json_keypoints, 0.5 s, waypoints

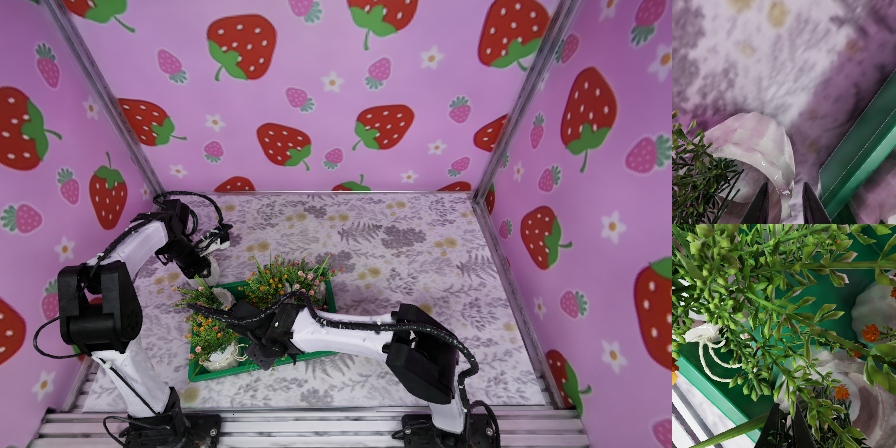R 167 112 87, 23 33 -92, 83 -56 0, 8. L 377 310 83, 13 -14 -98, -75 -67 0, 25. Camera -122 -57 887, 64 0 -77, 0 -100 0
{"right": {"points": [140.2, 73.0, 196.8, 155.5, 120.2, 86.6, 179.0, 104.4, 86.8]}, "left": {"points": [361.9, 327.0, 200.8, 360.1, 295.4, 82.9, 393.7, 325.5, 83.0]}}

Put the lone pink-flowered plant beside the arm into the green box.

{"right": {"points": [137.8, 68.2, 196.5, 156.6, 113.9, 86.7, 173.2, 102.7, 86.7]}, "left": {"points": [363.0, 326.9, 199.8, 361.3, 295.3, 81.9, 395.3, 325.8, 82.0]}}
